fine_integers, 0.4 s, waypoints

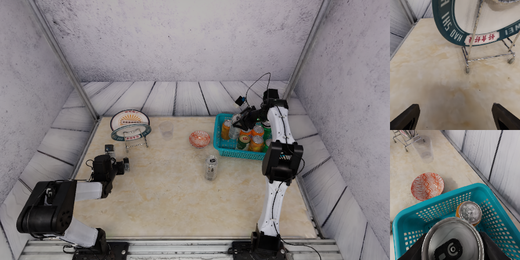R 524 -271 202, 40 65 -65, 85 -52 1, 57. L 384 329 70, 86 12 -50, 11 -99 -6, 88. Camera -140 -64 884, 66 0 -75, 0 -100 -1
52441,-27131,20171,-22047,-12460,-10288,5744,38353,32942,7014,-26250,-932,-15153,8820

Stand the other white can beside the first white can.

50447,-25125,30171,-22619,-11302,-11436,1651,38357,32948,7022,-26246,-930,-15154,8820
